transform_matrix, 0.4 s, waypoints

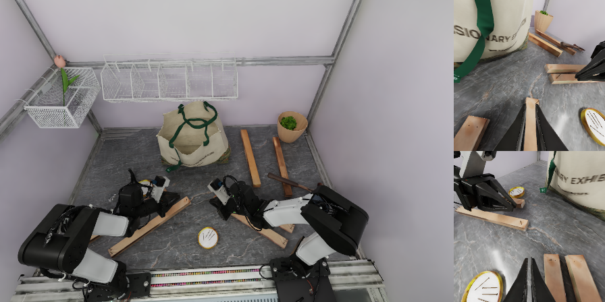R 243 -20 84, 46 71 -53, 79 -60 -13, 7. L 284 129 73, 51 -76 -40, -74 -62 24, 12. Camera -135 -24 855, 63 -7 -77, -10 -99 2
right matrix: 0.407 0.790 0.459 0.243 0.359 -0.600 0.715 -0.020 0.840 -0.126 -0.528 0.084; gripper: 0.007
left matrix: 0.437 -0.743 0.507 0.284 -0.176 -0.623 -0.762 0.129 0.882 0.244 -0.404 0.073; gripper: 0.012

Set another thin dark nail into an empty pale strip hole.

right matrix: 0.728 0.579 0.367 0.215 0.395 -0.792 0.467 -0.019 0.561 -0.195 -0.805 0.071
left matrix: 0.707 -0.403 0.581 0.303 0.039 -0.798 -0.601 0.157 0.706 0.448 -0.548 0.070; gripper: 0.013
